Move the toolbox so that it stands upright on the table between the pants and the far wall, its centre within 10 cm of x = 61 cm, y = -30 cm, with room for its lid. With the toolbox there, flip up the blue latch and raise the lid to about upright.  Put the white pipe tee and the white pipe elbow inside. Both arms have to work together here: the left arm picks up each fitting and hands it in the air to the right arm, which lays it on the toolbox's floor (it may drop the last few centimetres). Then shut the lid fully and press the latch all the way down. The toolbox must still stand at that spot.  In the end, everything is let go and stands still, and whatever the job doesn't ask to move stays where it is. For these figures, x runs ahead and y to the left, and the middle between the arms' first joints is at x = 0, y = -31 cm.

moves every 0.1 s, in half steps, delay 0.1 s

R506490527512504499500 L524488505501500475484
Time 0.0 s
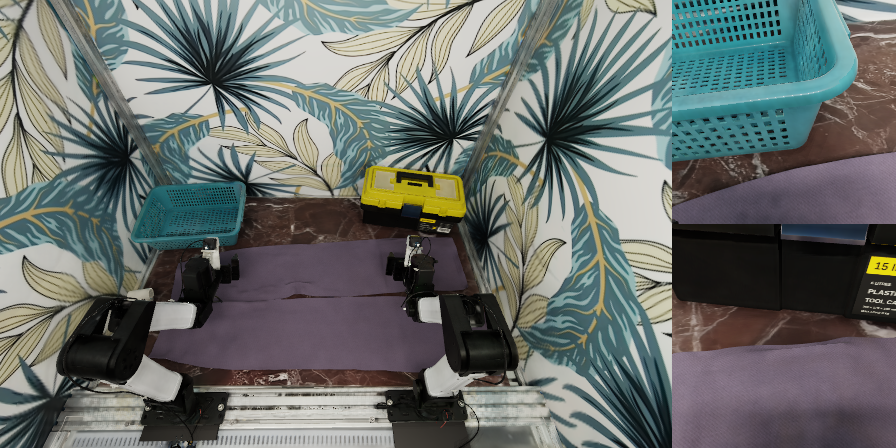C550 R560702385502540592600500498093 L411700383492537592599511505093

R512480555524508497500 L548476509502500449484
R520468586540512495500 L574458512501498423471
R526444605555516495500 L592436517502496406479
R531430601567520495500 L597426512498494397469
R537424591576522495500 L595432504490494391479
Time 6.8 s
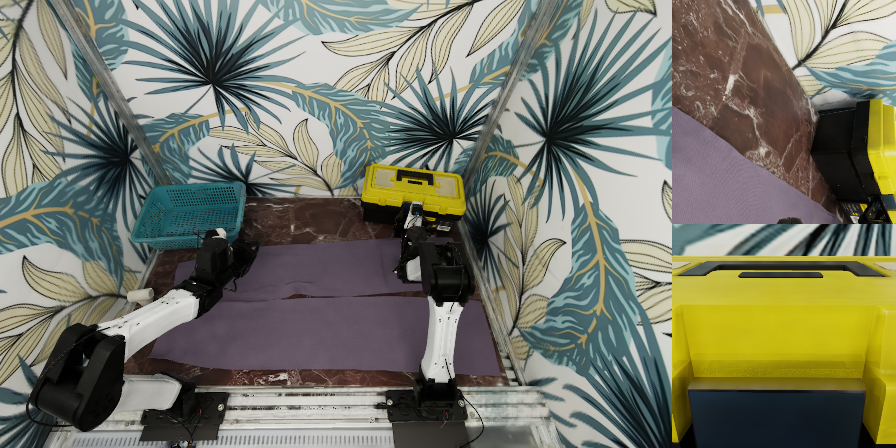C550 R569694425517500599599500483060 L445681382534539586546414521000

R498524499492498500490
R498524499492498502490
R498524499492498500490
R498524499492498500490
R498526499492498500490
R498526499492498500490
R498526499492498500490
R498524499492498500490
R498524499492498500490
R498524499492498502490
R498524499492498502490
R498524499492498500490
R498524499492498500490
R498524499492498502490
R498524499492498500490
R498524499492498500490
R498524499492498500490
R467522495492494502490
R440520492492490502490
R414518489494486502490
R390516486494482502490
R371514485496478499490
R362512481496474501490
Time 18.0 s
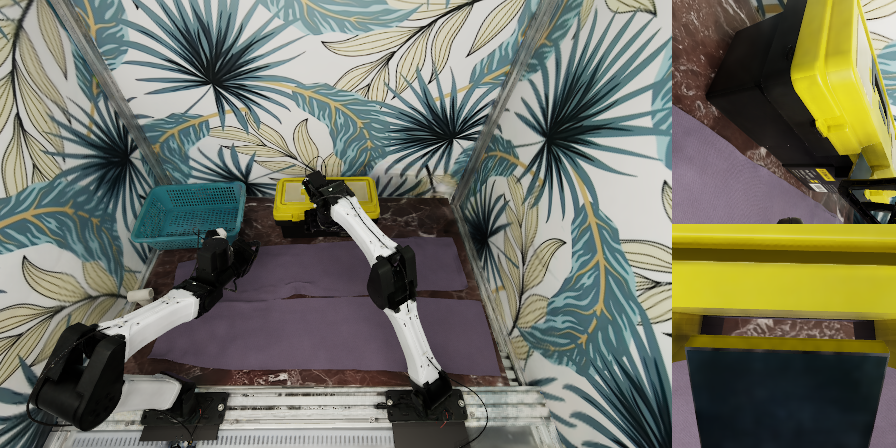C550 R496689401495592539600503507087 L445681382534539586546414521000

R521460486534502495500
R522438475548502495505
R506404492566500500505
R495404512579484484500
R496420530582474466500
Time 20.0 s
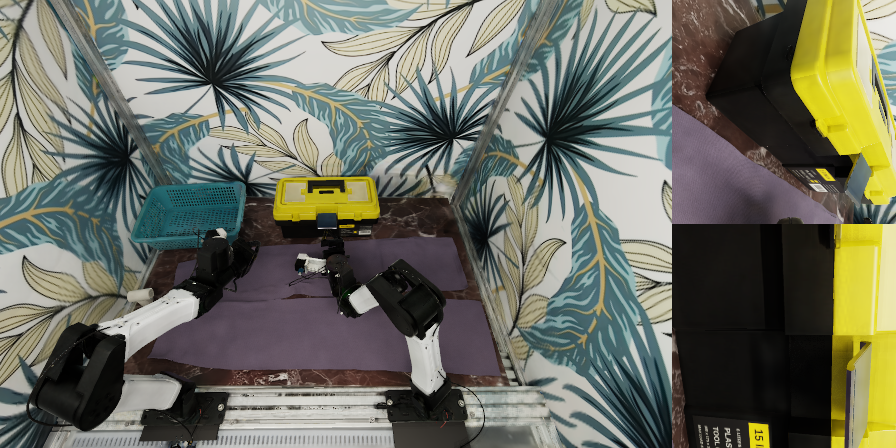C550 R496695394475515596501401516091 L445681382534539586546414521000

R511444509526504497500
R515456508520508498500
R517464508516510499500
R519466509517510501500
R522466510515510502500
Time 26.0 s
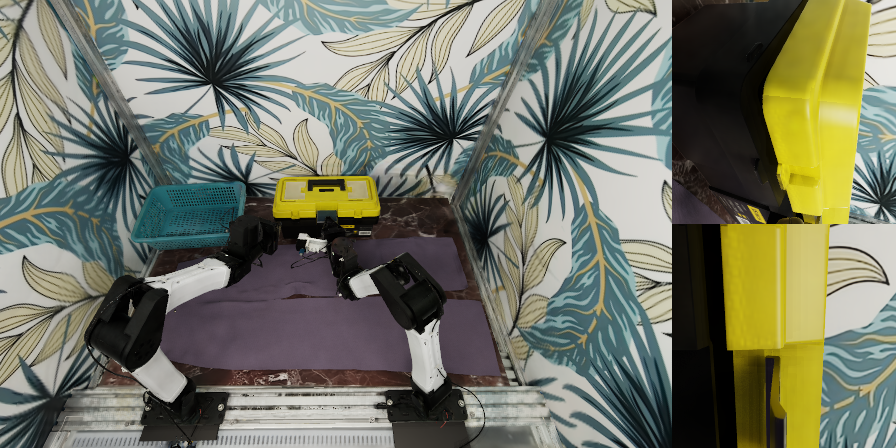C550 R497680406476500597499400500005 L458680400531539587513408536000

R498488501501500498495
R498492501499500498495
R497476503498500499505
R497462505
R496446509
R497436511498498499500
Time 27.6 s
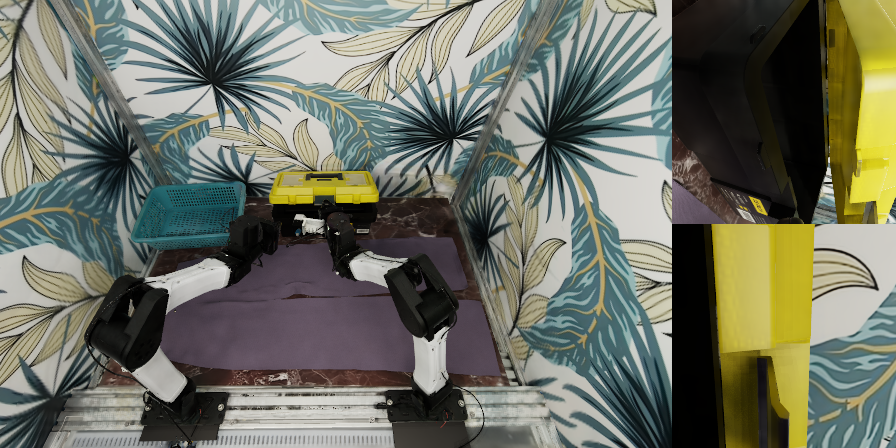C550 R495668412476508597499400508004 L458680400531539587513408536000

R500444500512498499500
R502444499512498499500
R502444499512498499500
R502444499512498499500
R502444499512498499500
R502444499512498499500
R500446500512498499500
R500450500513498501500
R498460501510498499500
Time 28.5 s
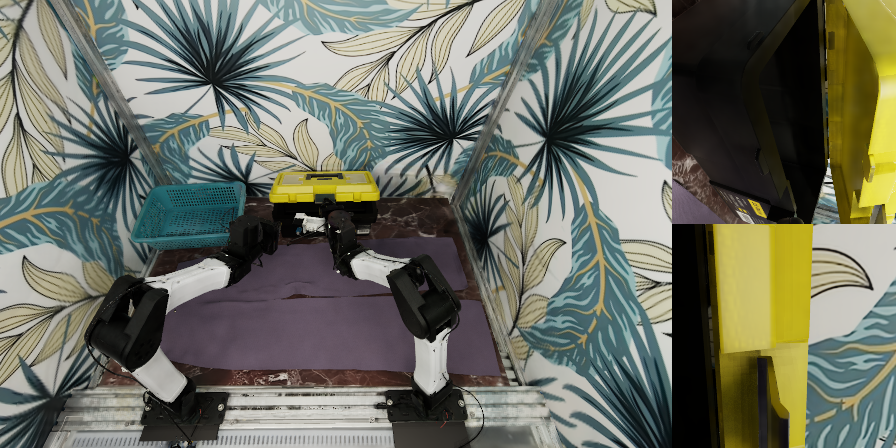C550 R496666412476507597499400507004 L458680400531539587513408536000

R496472499508498500500
R496474501508498500500
R496476499508498500500
R496476499508498500500
R496476499508498500500
R496476499508498500500
R496476499508498500500
R496476499508498500500
R498476501506500500500
R498480501506500500500
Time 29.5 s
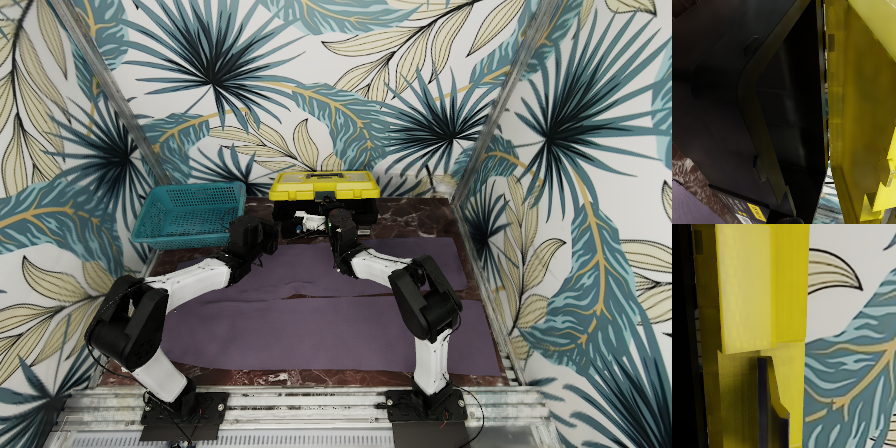C550 R496664412476506597498400505004 L458680400531539587513408536000

R500484500
R502490499
R502492499
R500494500
R500494500
R501498502 L505502526
R502502506 L512502549
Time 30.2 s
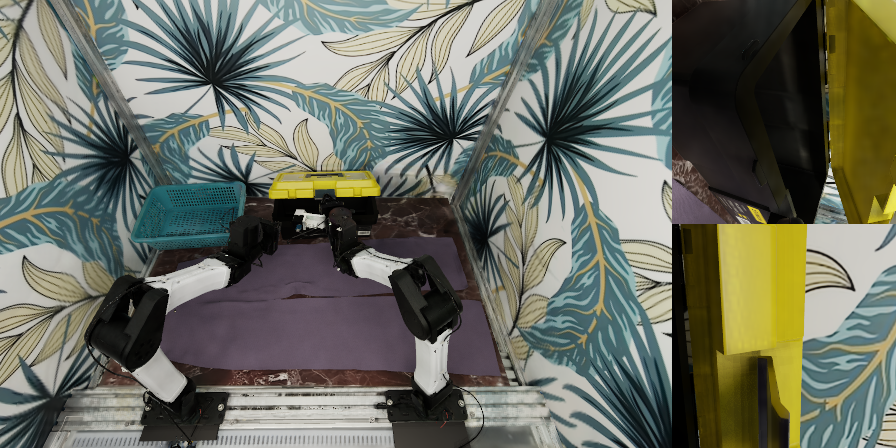C550 R496662413476504597498400504004 L458681400531539587513408537000

R502502506 L516498572
R499502504 L519484580
R497504503 L514482577
R497506503 L508492573
R497506505 L502514551
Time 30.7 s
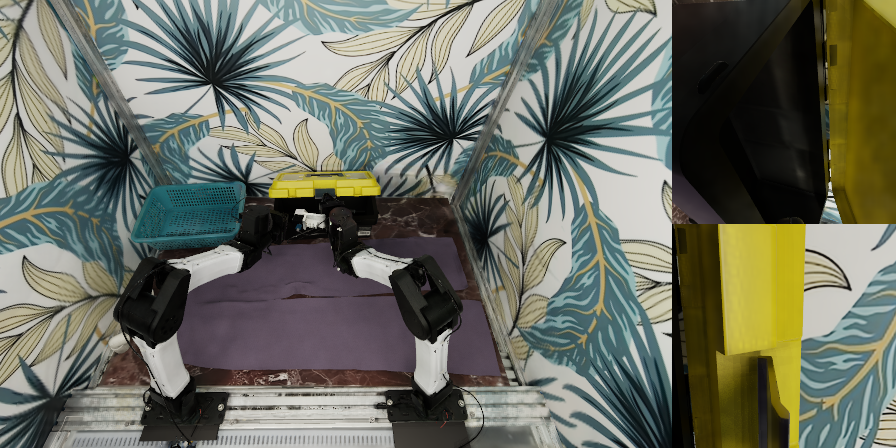C550 R496662413476503597498400503004 L462683413530539587513408537000

R499508504 L499532534
R499508504 L498538521
R497508503 L498534521
R497508503 L497516518
R497508503 L495510512
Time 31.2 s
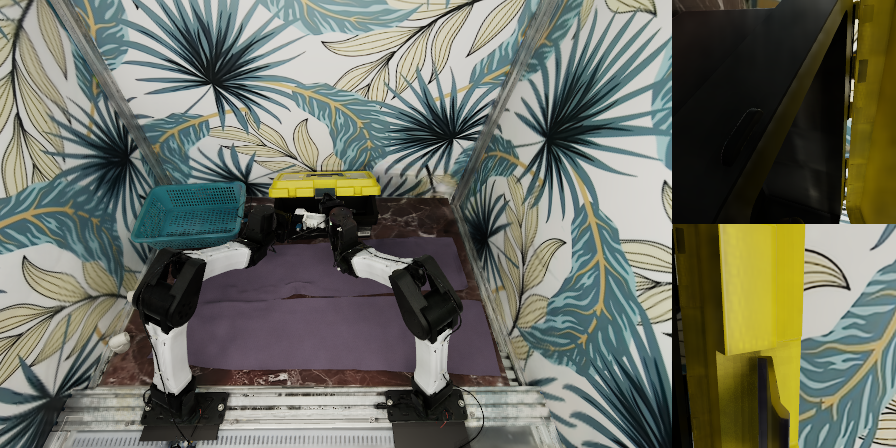C550 R496661413476503597498400503004 L463691418530539587512408537000

R497508503 L493510506
R497508503 L493510504
R499508502 L493508504
R499508504 L493508504
R499510504 L493508504
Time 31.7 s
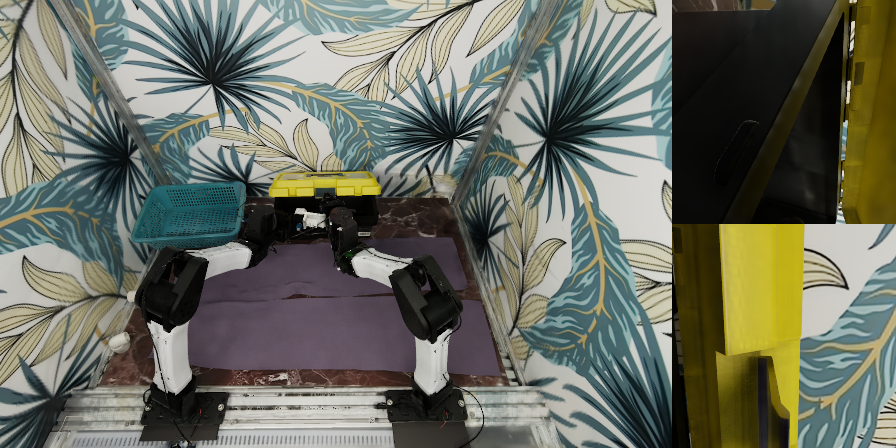C550 R496661413476503597498400502004 L463691419530538588512407536000

R499512502 L493508504
R497514503 L492508502
R499514502 L492508502
R499514502 L496508501
R499514502 L498508501
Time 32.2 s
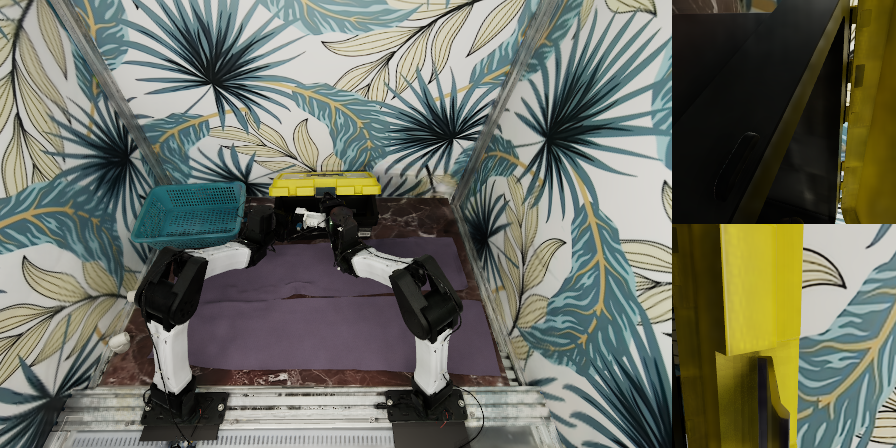C550 R496661413476502597499400502004 L463691419531538587512407536000

R499514502 L498508501
R499514502 L498508501
R499514502 L498508501
R499514502 L498508501
R499514502 L496506501
R499514502 L498506501
R499514502 L498506501
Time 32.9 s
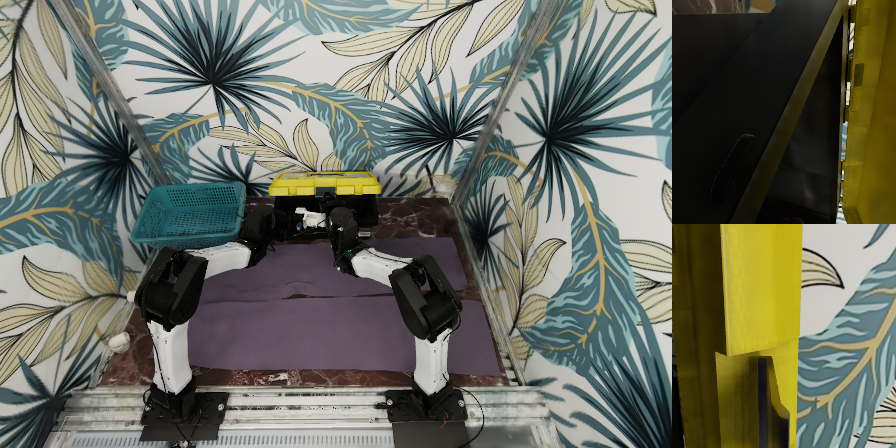C550 R496660413476501597499400501004 L463691419531537587513407535000

R501514502 L498508501
R501514502 L498506501
R500514500 L498508501
R498514501 L498506501
R498514501 L498508501
R501514502 L498506501
R501514502 L498506501
R501514502 L498508501
R496506524 L498508501
R496500545 L498506501
R493494562 L498506499
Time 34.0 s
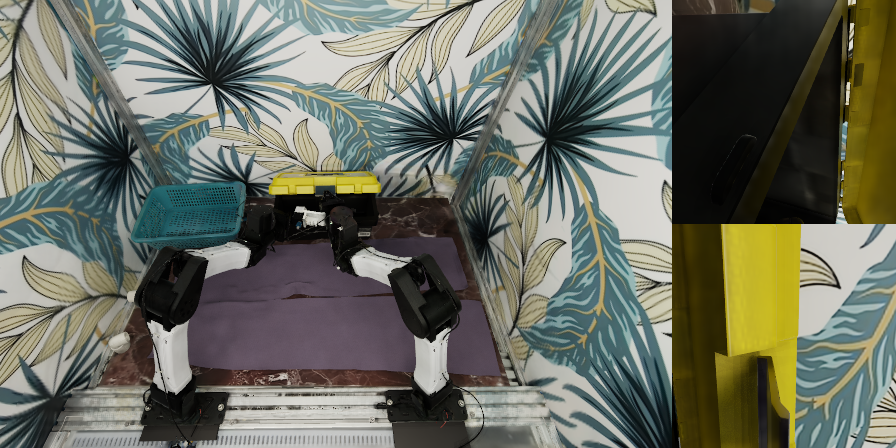C550 R496659415476499597499400499004 L463691419531537587513407535000

R491504565489498499500 L501508498
R491514565485498498500 L501508498
R491522563482498497500 L501508498
R491528565480498497500 L501508498
R491530565480498497500 L501508498
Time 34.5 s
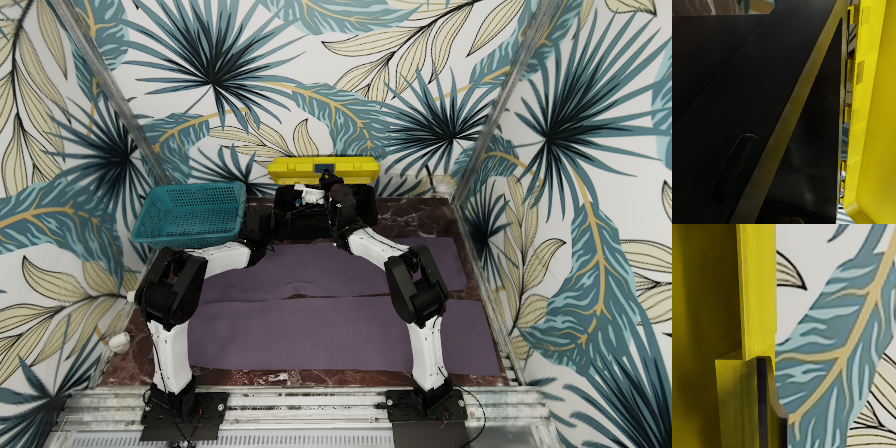C550 R495649429477494597500400494004 L463691420531537587513407535000

R491532565480498497500 L501508498
R491532565479498498500 L501506498
R492534567479498498500 L501506498
R490534567480498497500 L501506498
R490536567480498497500 L501506498
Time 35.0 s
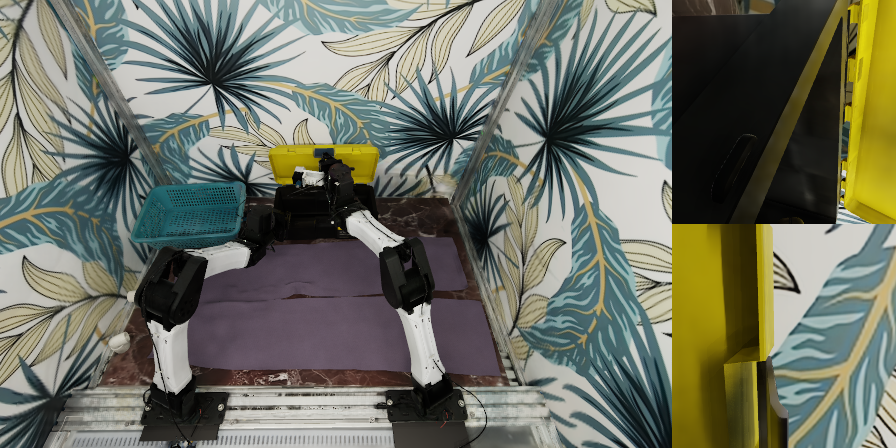C550 R495646443477495597500400494004 L463691420531537587513407535000

R492536567482498497500 L501508498
R494538543482498497500 L501506498
R495538520482498497500 L501506498
R502538506485502498500 L501508496
R502538506485502498500 L499508496
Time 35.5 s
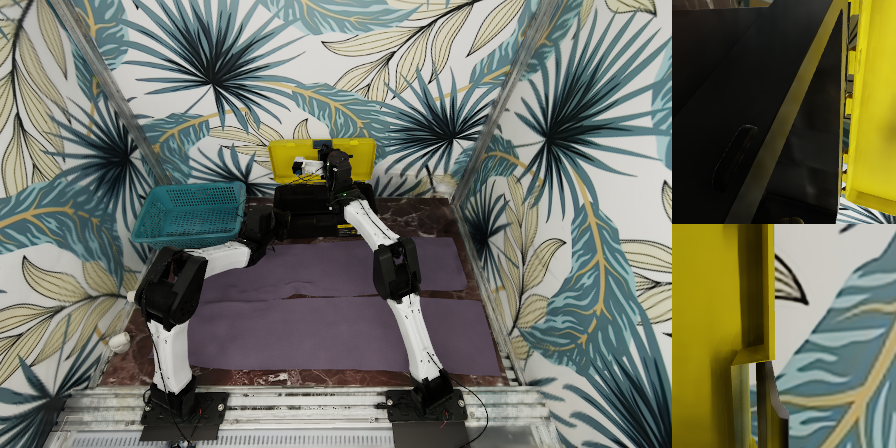C550 R493645453475497597500400496004 L462691420531537587513407535000

R501538504485502500500 L499508496
R502538506485502500500 L499508496
R501538504487502499500 L501508496
R502538506487502499500 L501508496
R501538504487502499500 L501508496
R501538504487502499500 L499508498
R501538504487502499500 L499508498
R504538505487502499500 L499508498
R504538505487502499500 L499508498
R501538504487502499500 L499508498
R501538504487502499500 L499506498
R501538504487502499500 L499506498
R501536504487502499500 L499506498
R501538504487502499500 L499506498
R504538505487502499500 L501506498
R504538505487502499500 L499506498
R501538504487502499500 L499506498
R501538504487502499500 L499506498
R501538504487502499500 L499506498
R501536504487502499500 L499506498
R501536504487502499500 L499506498
R501536504487502499500 L499506498
R501536504487502499500 L499506498
R501536504487502499540 L499506498
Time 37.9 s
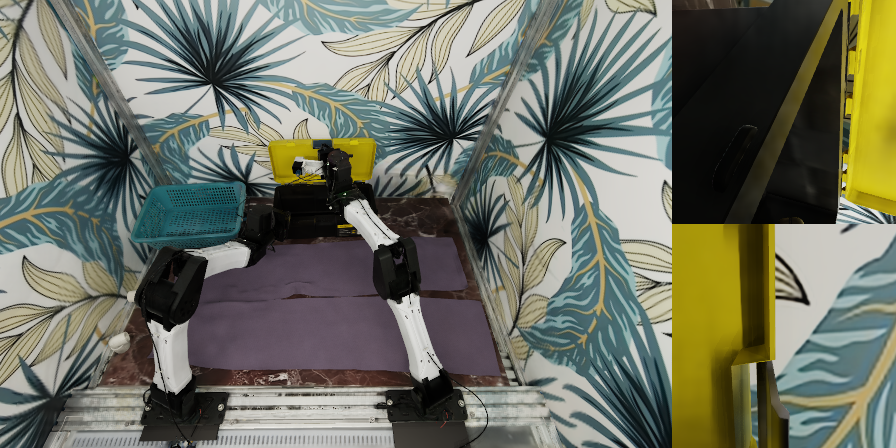C550 R493645453475497597499400497004 L462691420531537587513407535000

R504536505487502499540 L499506498
R504532505489502499523 L499506498
R501522504494502502500 L498506499
R501514502 L499506498
R501510502 L499506498
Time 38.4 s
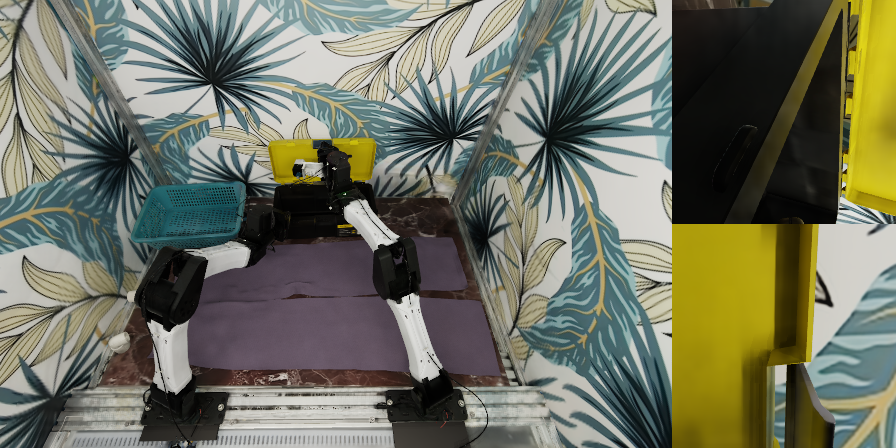C550 R493649453475502597497400501044 L462691420531538587513407535000

R502510501 L499504498
R502510501 L499506498
R503500474 L500476494
R503492445 L501446489
R508478410 L501416475
R509466387 L501388460
R507464371499500511500 L505370424507500496500
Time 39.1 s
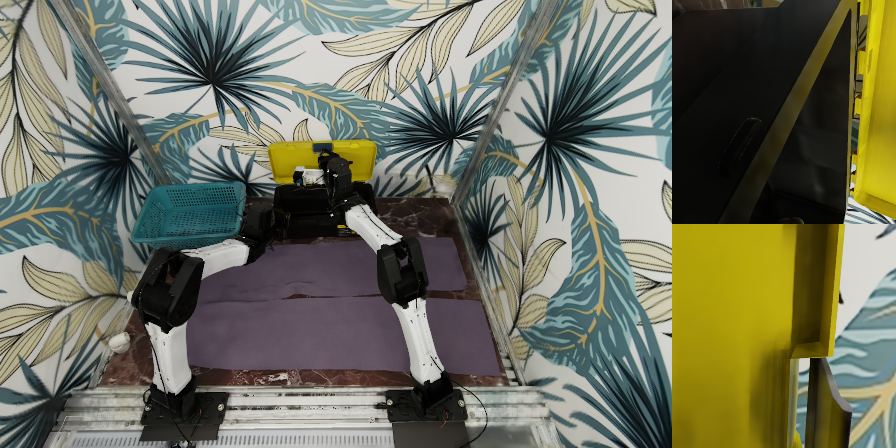C550 R494651445475505597496400504044 L462691417530544585515410541000

R507460363502498520500 L508354396515500494500
R503456380498490542500 L489362380521498500514
R501450402491484565500 L471374384526498509506
R497454430484480582506 L439410424525500537500
R492468442473476589506 L420438460523504560500
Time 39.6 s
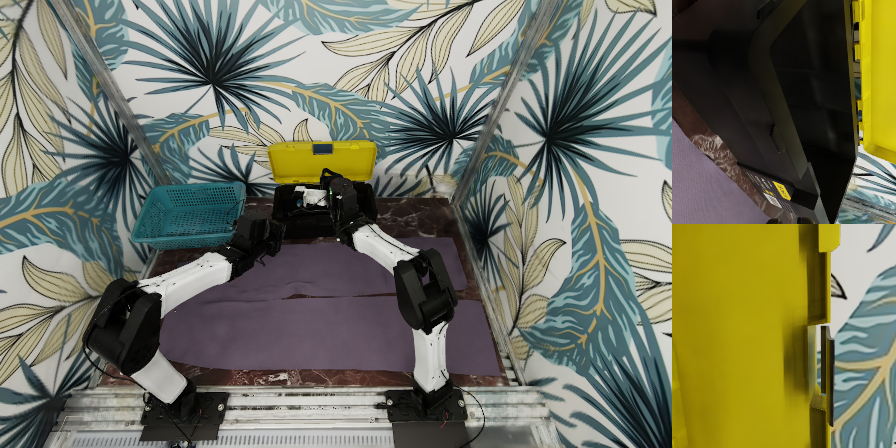C550 R495652423470511595507401513046 L461680394529551581524415546006

R487480448464472591506 L408460497519512580508
R487486446457470591500 L396474513514518592508
R492488444451472591500 L385472520509524597510
R491492440446472588500 L389462527507532598506
R490494434441474585505 L393456526503538597508
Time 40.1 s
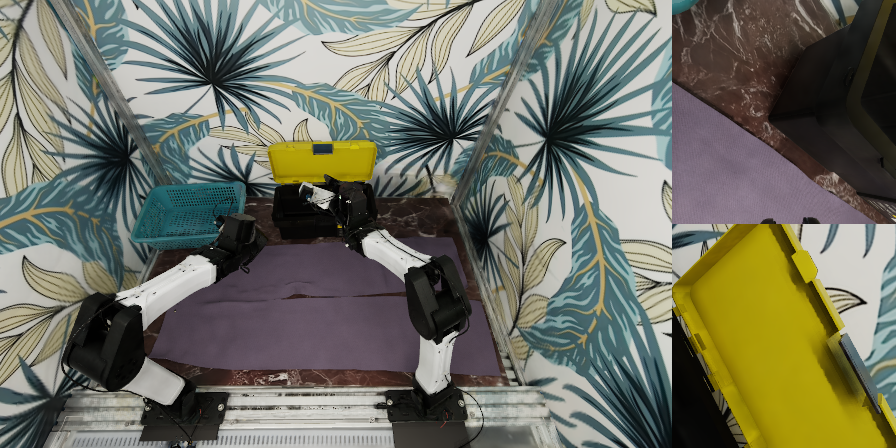C550 R493654416452513587548421538052 L442686389508567574569443545014

R489498432438474582505 L395464524494542597505
R492500429433474579506 L392470514486548596508
R494500429431476578500 L390470508481550593505
R495502424428478575500 L390466502475554588508
R495502423425478573500 L391464498470558584505
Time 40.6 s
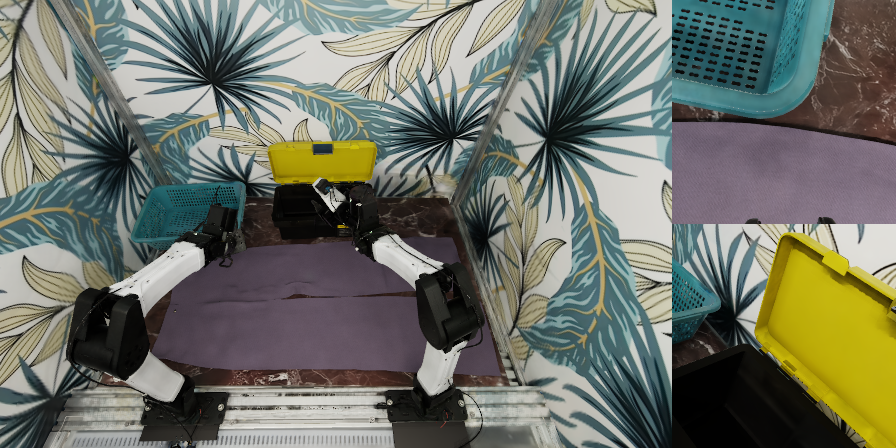C550 R491656406435517574567468567060 L420690387485579559597499526026

R494500421422478570505 L394462493464562579508
R498500420421478566505 L395462488461564574506
R499500417418480563505 L396462480455566569508
R501500415416480562500 L400462477452568564505
R500500413415482558500 L401460472448570557508
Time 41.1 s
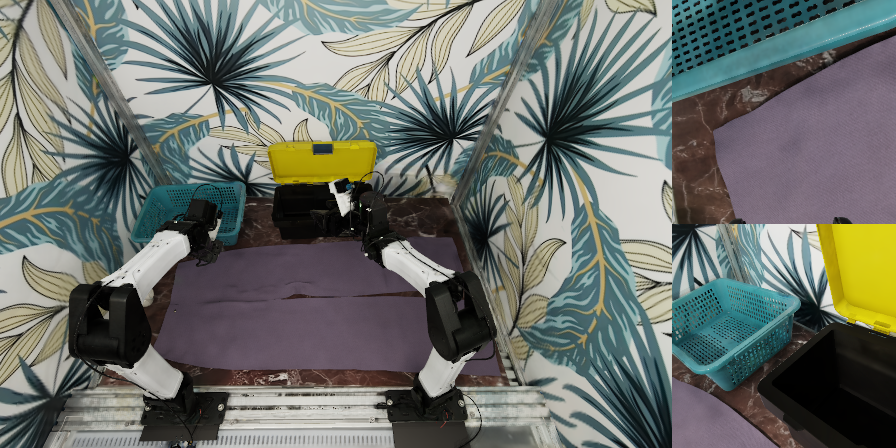C550 R491659395421520559562526574066 L400692379467587536589542480039

R502498412412482554500 L403458467444572551506
R504498412410482551505 L406456462441574542508
R506498411410482549505 L409456457438576537505
R508498410409482545505 L413456452435576529508
R510500410410482540500 L415458449432576524506
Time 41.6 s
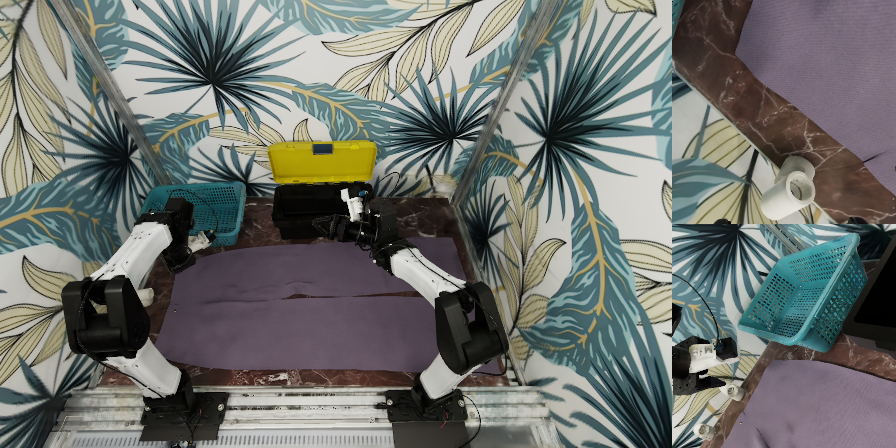C550 R492660382411520542541575552072 L382692367457590510558536427051

R507494431435486529500 L413474450434576515507
R505492453459490518500 L407490450434572510505
R501492468478494510500 L414518468458554506500
R504492476488496508500 L424540490481536505500
R505492480491496507500 L451530512500522506500
